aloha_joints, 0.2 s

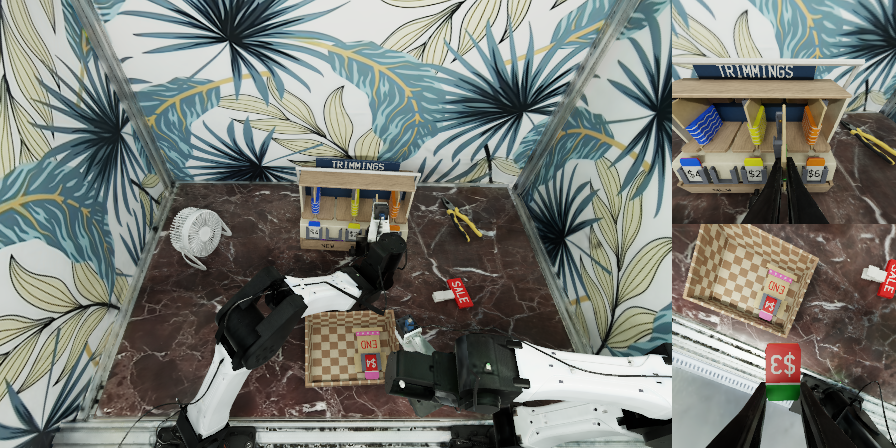R joints 82 69 65 -80 17 57, 75 -113 175, 28 8 -96, 41 -91 4, 31. L joints -52 123 82 28 -47 -10, 453 -63 167, 98 -7 -19, -7 -100 2, 4. Camera -115 58 879, 62 -2 -78, -1 -100 2
[-0.902, 2.145, 1.424, 0.491, -0.824, -0.180, 0.04, 1.426, 1.200, 1.141, -1.397, 0.297, 0.990, 0.35]

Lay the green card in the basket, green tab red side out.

[-0.922, 2.108, 1.394, 0.459, -0.843, -0.188, 0.01, 1.426, 1.200, 1.141, -1.397, 0.297, 0.990, 0.23]
